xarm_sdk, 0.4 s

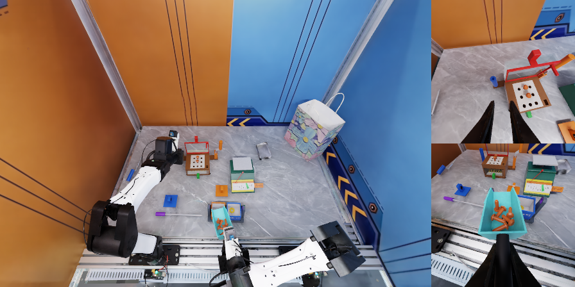R 24 12 126, 75 20 -63, 24 -97 -1, 17. L 408 243 183, 77 -12 -62, -15 -99 0, 24. Camera -124 54 879, 64 1 -76, 1 -100 0
right.set_servo_cartesian([24.2, 12.2, 125.8, -178.8, -51.2, 13.0])
right.set_gripper_position(160)
left.set_servo_cartesian([408.2, 242.9, 183.1, 179.8, -51.6, -8.6])
left.set_gripper_position(224)

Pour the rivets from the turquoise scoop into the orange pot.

right.set_servo_cartesian([24.5, 11.9, 123.2, -180.4, -51.0, 13.7])
right.set_gripper_position(0)
left.set_servo_cartesian([408.4, 242.7, 183.1, 179.8, -51.6, -8.6])
left.set_gripper_position(226)
